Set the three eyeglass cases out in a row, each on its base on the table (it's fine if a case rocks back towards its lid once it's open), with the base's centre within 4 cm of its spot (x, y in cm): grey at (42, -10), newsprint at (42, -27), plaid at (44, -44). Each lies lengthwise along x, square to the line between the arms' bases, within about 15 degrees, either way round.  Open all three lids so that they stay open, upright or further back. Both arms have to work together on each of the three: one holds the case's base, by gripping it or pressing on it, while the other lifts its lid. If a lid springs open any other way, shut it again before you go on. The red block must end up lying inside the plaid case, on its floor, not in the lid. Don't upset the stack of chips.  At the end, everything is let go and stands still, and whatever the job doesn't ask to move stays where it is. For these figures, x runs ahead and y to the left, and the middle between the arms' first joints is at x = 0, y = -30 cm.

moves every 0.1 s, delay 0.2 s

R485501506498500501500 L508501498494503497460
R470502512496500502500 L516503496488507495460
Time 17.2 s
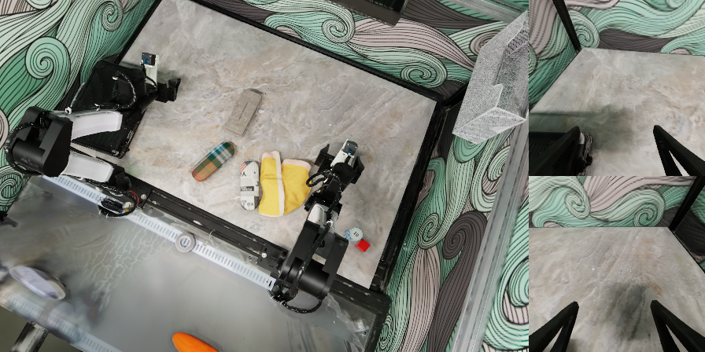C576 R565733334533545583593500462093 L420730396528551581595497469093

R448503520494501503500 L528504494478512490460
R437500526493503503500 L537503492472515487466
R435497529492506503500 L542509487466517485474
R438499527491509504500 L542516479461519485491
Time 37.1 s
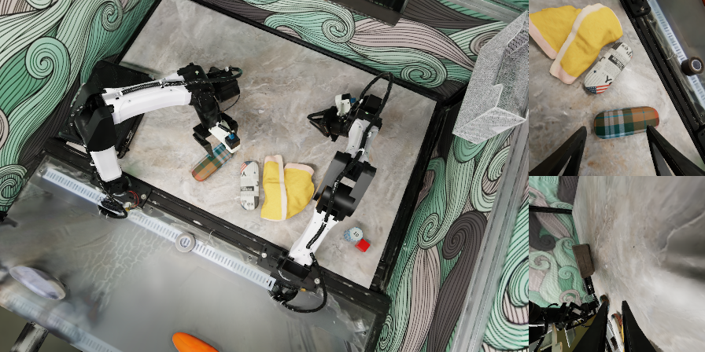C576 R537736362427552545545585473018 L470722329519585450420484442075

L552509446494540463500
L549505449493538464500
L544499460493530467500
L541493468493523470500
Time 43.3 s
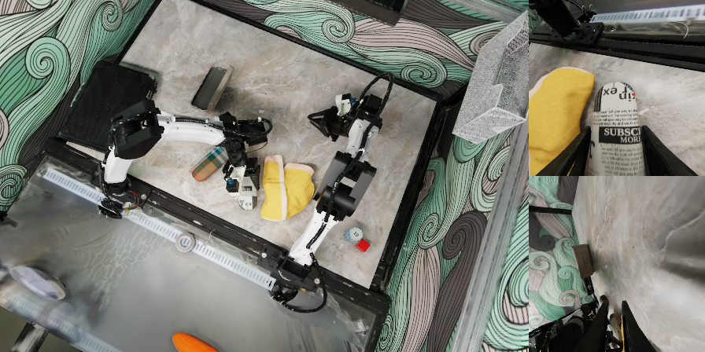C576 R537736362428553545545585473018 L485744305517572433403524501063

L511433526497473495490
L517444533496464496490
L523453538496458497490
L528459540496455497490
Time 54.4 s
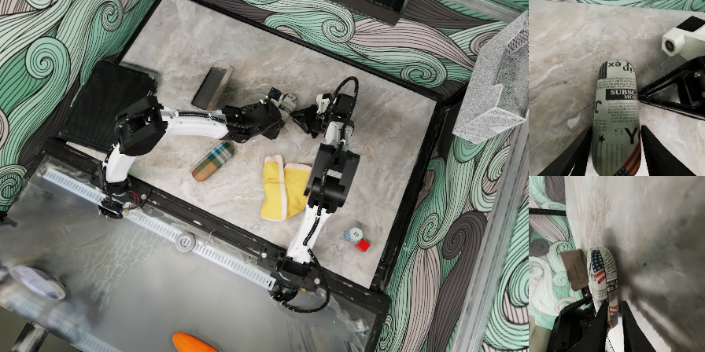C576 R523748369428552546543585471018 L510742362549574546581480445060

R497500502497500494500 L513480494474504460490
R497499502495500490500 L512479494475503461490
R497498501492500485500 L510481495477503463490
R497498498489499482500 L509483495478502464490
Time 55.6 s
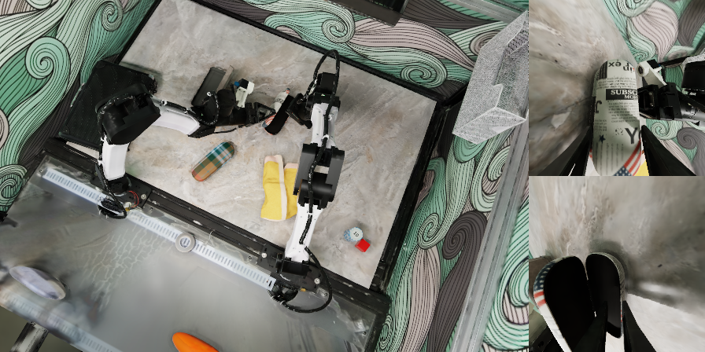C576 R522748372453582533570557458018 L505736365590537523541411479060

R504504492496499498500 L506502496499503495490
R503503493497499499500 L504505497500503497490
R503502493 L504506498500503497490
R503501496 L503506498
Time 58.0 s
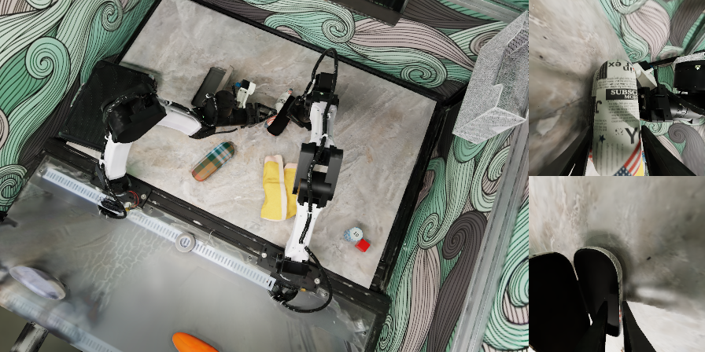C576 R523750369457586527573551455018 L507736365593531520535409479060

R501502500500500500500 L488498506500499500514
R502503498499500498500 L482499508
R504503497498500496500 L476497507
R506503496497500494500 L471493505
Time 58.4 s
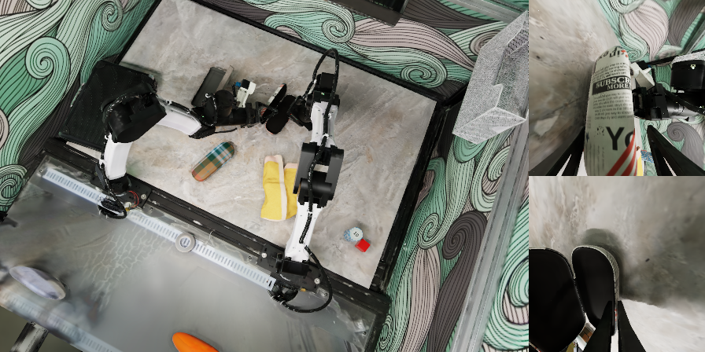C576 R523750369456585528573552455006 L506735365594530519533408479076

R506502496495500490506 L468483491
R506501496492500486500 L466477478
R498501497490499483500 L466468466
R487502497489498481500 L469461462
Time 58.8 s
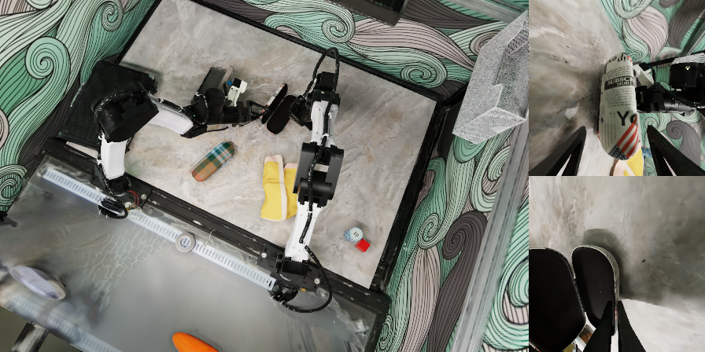C576 R525750369459587526574549454006 L498734365593531519534408480076

R471503497489496482500 L475457464
R462504497489496484500 L478460470498496503500
R459504499491497488500 L479480480496494506500
R459505498493497492500 L479500485495494509500
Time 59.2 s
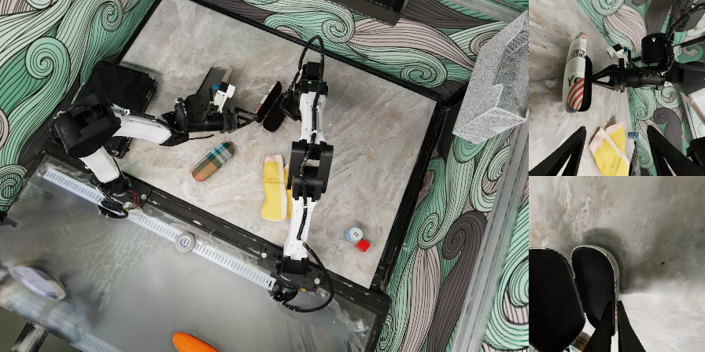C576 R519749372471594519583535456006 L491717352596524517528407474076

R464506497494498494500 L482518492494494510500
R468507498495499495500 L485525498494494510500
R476506498496500496500 L488521502495494508500
R483505497496500496500 L489516503496495506500
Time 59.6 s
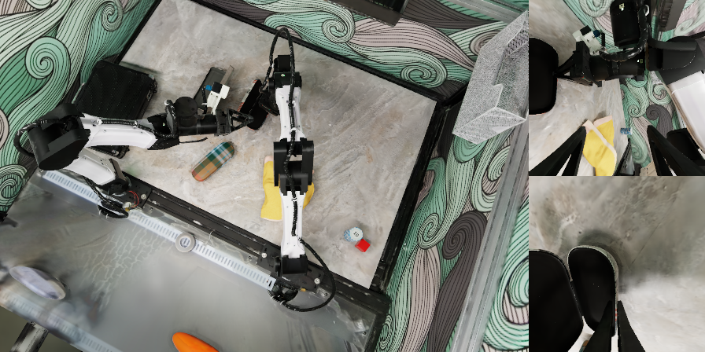C576 R505749374475596514587529460005 L489709346596524517528407474076

R492504494496501496500 L490514502496495506500
R498504494496502496500 L490513502497495505500
R500504493497502496500 L492511502497496504500
R501504494497501496500 L495506501499497503500
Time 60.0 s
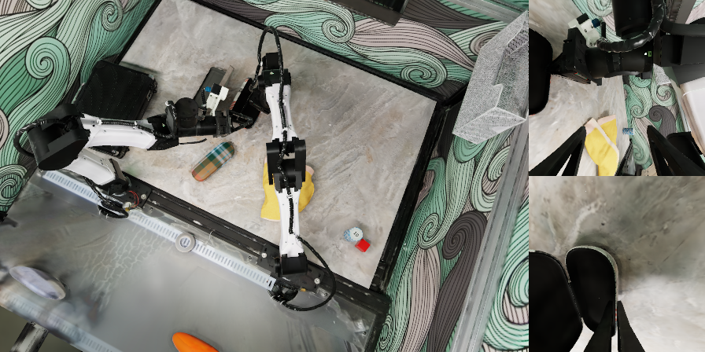C576 R499750375475596513588528462005 L488711346594527518531408477076

R501504494497501496500 L498502501
R501504494497501496500
R501504495498501497500
R501504495498501497500
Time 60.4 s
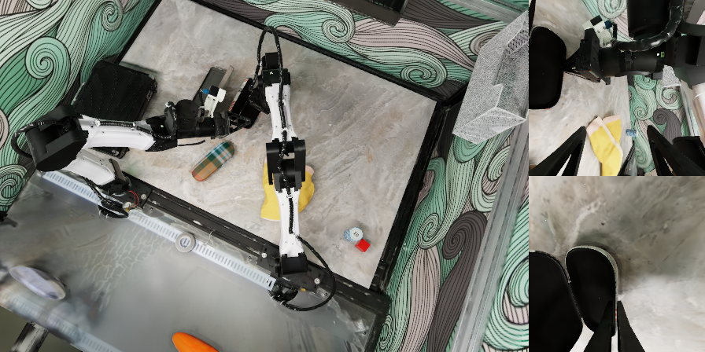C576 R499750375476596513588528461005 L486714347593531521535409479076

R500504496
R500504496
R500503496
R500503496
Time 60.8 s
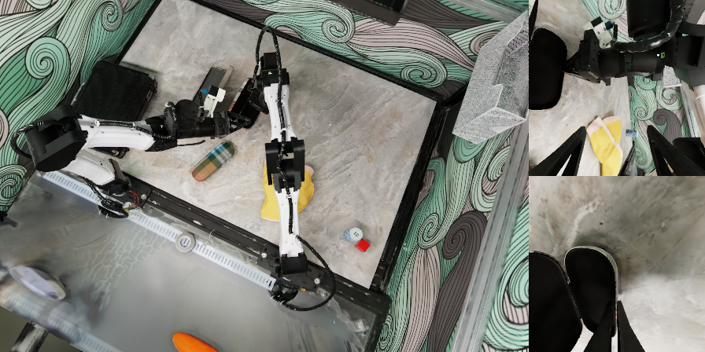C576 R499750375477597513588526460005 L486714347593531521535409479076

R500501496498500500520 L492504493504501505505
R501498495498500500520 L482510485508501511505
R502493496499500500512 L469518476514501520500
R505486499 L461526473519501528500
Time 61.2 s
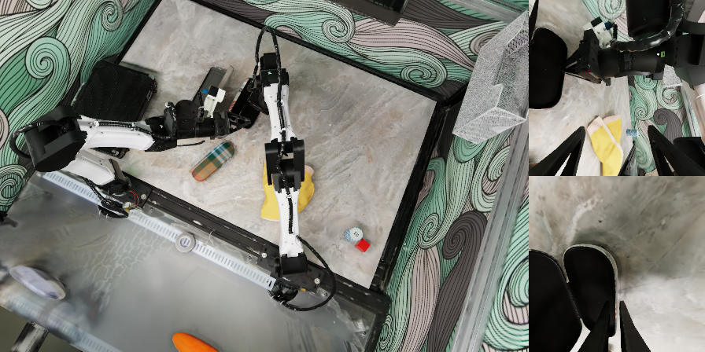C576 R499750374478597512588525460018 L485714346592532521537410478079

R508475500 L456534474525501532500
R509465501 L452540476528501534500
R511456502504500500500 L448544478530501536500
R512453500503500500500 L447542481532501535500
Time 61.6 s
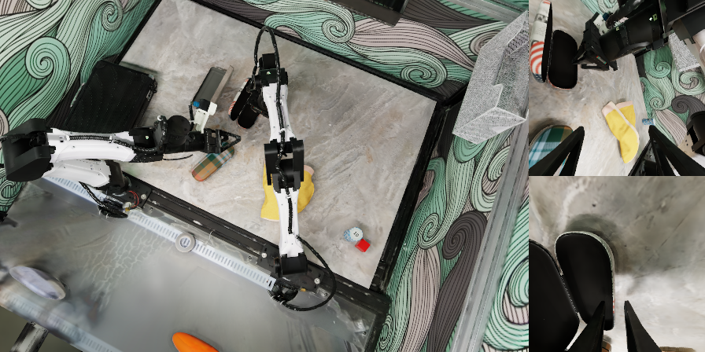C576 R498748372478597508588523459024 L476716334586544524551423460081

R535465495502500509500 L450536485534502532500
R559480490501500517500 L452533490536502530500
R580496484501500524500 L457527495535502527500
R586488491508501527500 L460522498534502523500
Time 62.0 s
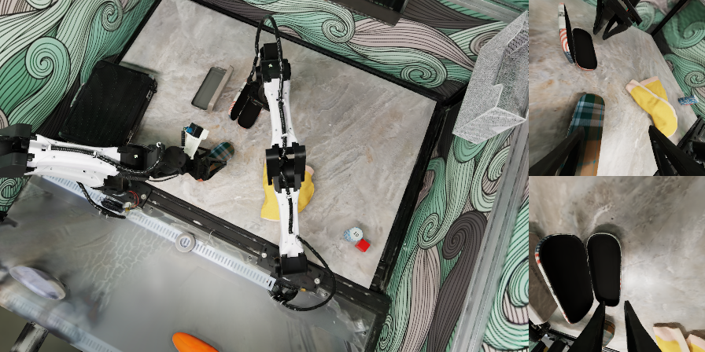C576 R501738371475596509588526460024 L463726322574558533564455437081

R577477498519500529500 L468515503528500518500
R565470502525499529500 L474511506522499514500
R560469501529499528500 L482505510515497509500
R561470501532500527500 L487505510510496507500
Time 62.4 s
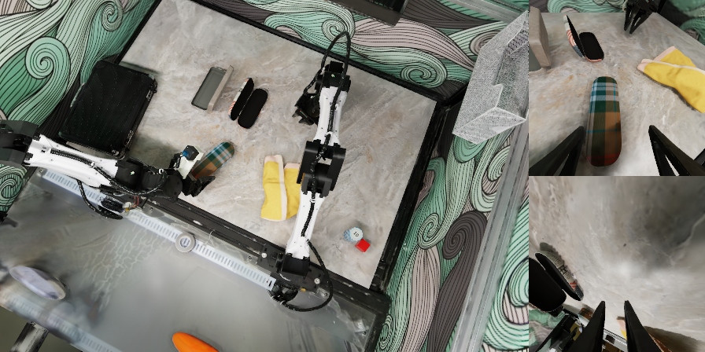C576 R531744364453588508574544449024 L454732316566561545564487424081

R558475500532502524500 L490505509507497506500
R556480499531504522500 L492505507506497505500
R541488500526503518500 L493505506505498504500
R527493501521501514500 L494505506504498504500
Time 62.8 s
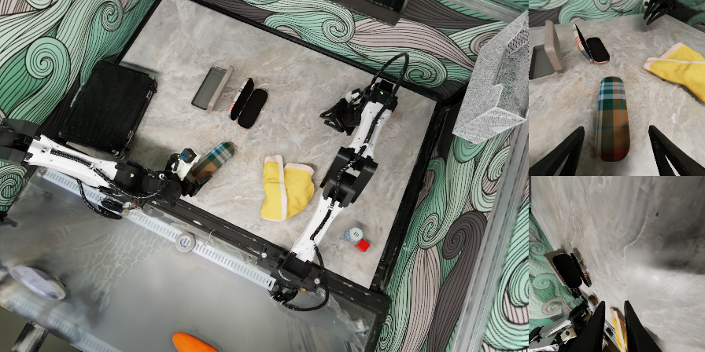C576 R551738362436570530557570458024 L452732318563559550565495424081

R512492504516499509500 L495504505503498504500
R503489506513498505500 L496504504502499503500
R502486506511499503500 L498502502
R503486506510500502500
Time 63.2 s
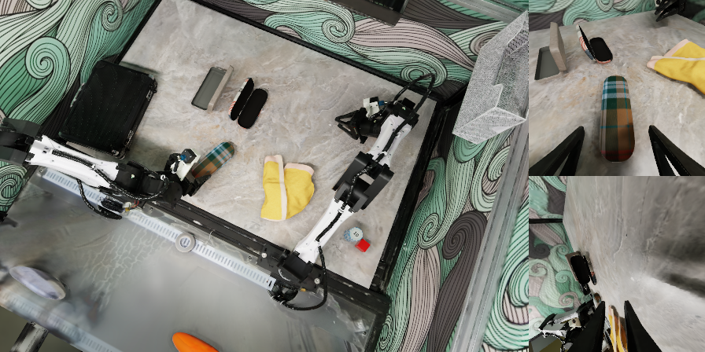C576 R560740361429558541546582465024 L451733319561559553566499425081

R504487505509500502500
R504488505508500501500
R504490503507500501500
R503492503505500500500
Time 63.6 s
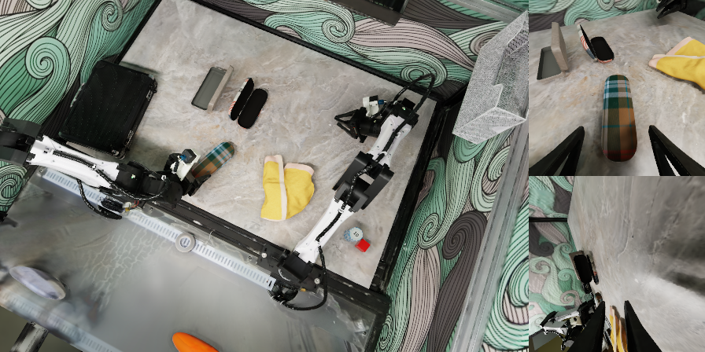C576 R559739361428555543545584469024 L450733319560559553566500425081

R504493502504500500500
R504495501
R504496500
R502497500
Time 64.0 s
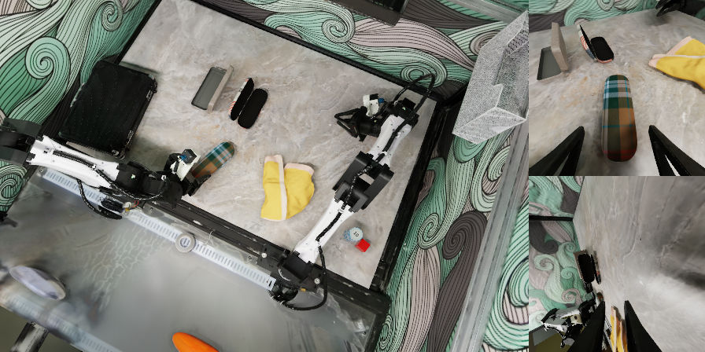C576 R559737362427552545544586473024 L450733319560559553566500425081

hold
hold
hold
hold
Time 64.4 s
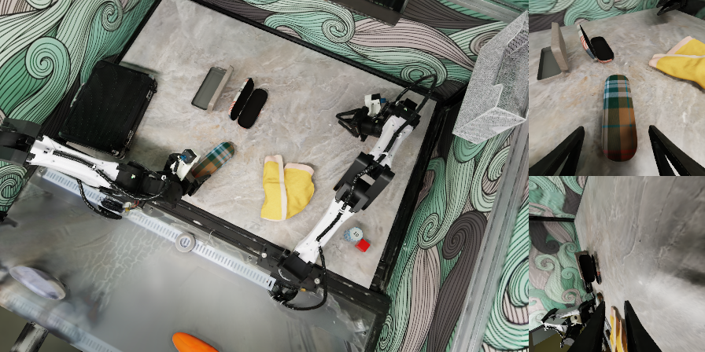C576 R560737362427551546544586474024 L450734319560560553566500425081

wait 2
L502506499500498499500
L503512498499497499500
L503521499500497499500
L503525499499497498500
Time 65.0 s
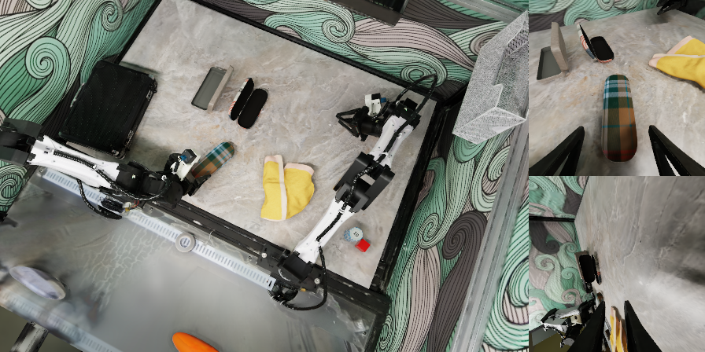C576 R560736363427551546544586474024 L451735319560560554566501425081

L504524499499498496500
L506520499499498495500
L508512498499498493500
L509506498499498493500
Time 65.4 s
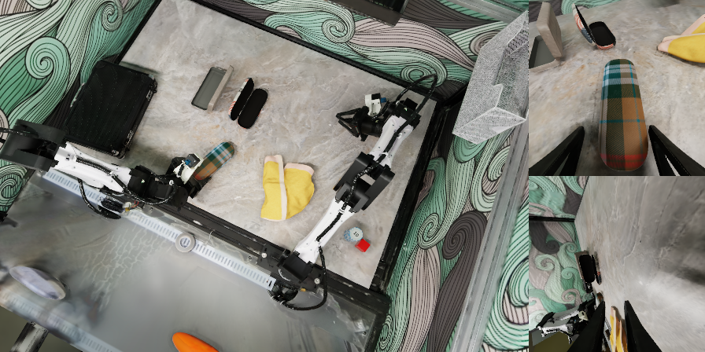C576 R560736363427551546544586474024 L449744319556562555567505426081

L508501499499498494500
L505500499499499496500
L502500500
hold
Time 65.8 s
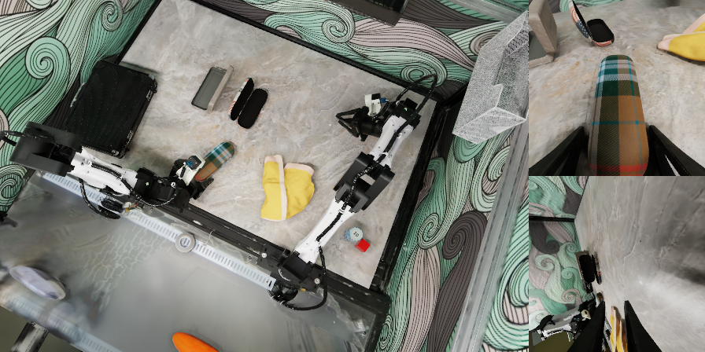C576 R560736362427551546544586474024 L451747319558560555568502426081

hold
hold
hold
hold
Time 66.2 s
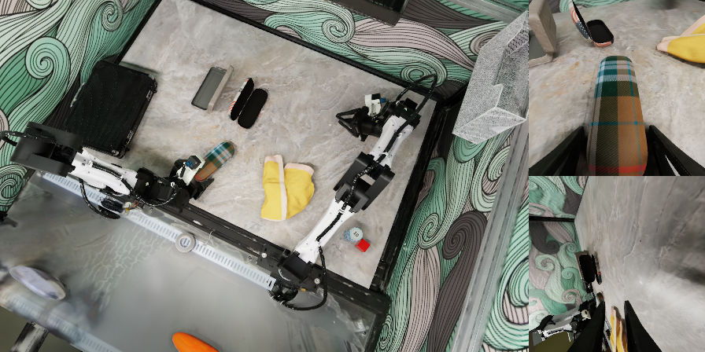C576 R560736362427551546544586474024 L451747319559559555568500426081

hold
hold
hold
R501500500500500499495 L500500500500499500461
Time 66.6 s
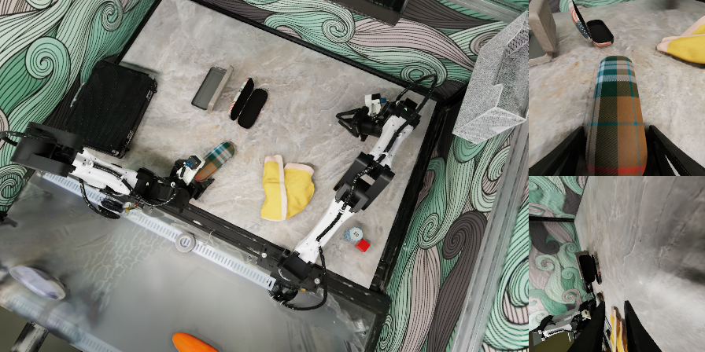C576 R560736362427551546544586473024 L451747318559559555568500427081

R500500500500500500495 L500500500500499500461
L500499500500500500479
L500499500500500501483
L500499500500500501483
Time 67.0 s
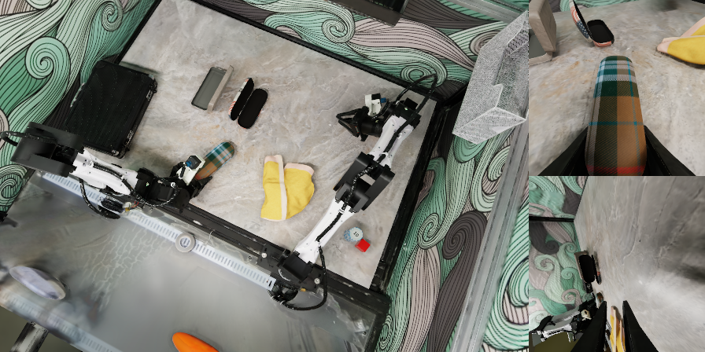C576 R560736362427552545544586473020 L451747318559559555568499427060

L500499500500500501483
L500488500
L500476500500501500490
L514459504500500500490
L532446507499499498490
L551444511500498499490
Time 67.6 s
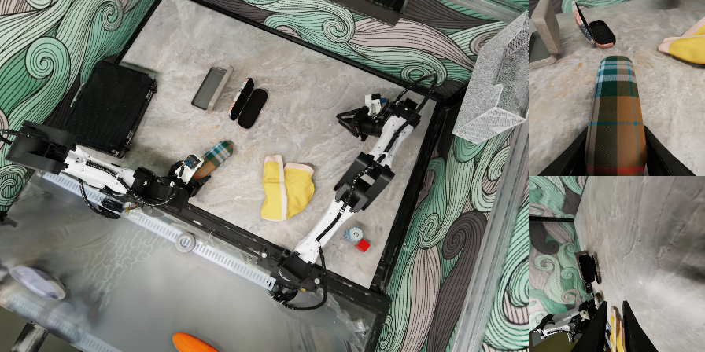C576 R560736362427552545544586473020 L450744319558560555568501427060

L560448514500498501490
L564457516500499503490
L566463518500499503490
L569472522500498502490
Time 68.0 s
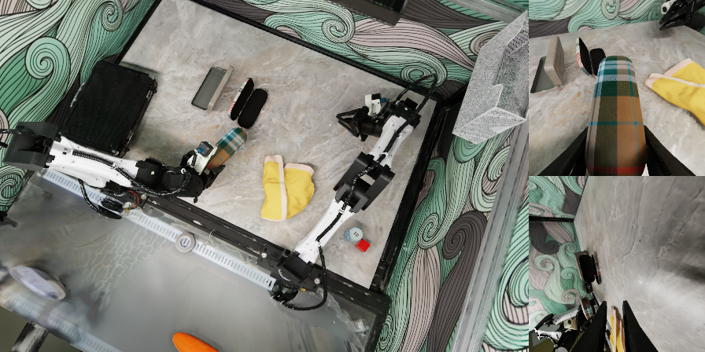C576 R560736362427552545544586473020 L466726323556559558573498431060

L572480526500498501490
L574490530499498500490
L574495533499498499490
L574497534499497498490
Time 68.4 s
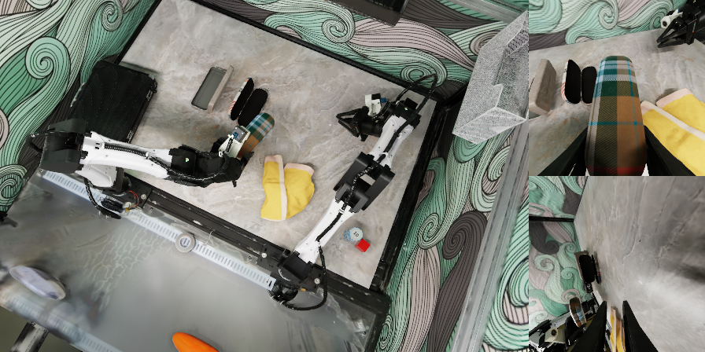C576 R560736362427552545544586473020 L489719331551560562577501436060

L575498535500497497490
L571508536500497497490
L565519539500497497490
L558532541500497498490
